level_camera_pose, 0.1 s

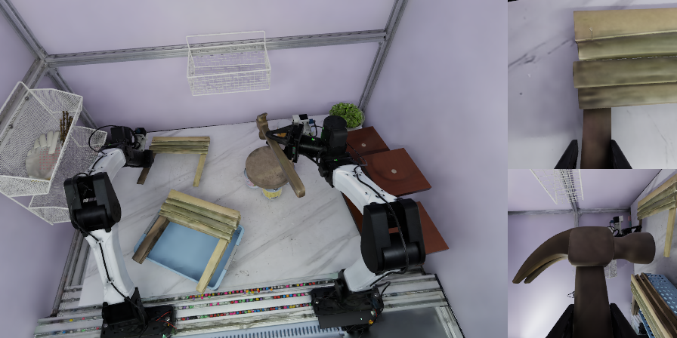R 32 610 532, -94 6 33, 4 100 -4, 28. L -449 870 654, 6 85 52, 100 -1 -9, 25. Camera 913, -2 82 57, 100 3 0
R508653383406506533504600496028 L388717414506585552600499491025

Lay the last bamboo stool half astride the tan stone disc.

R508653383406506533504600496000 L403694413511582556598499482000
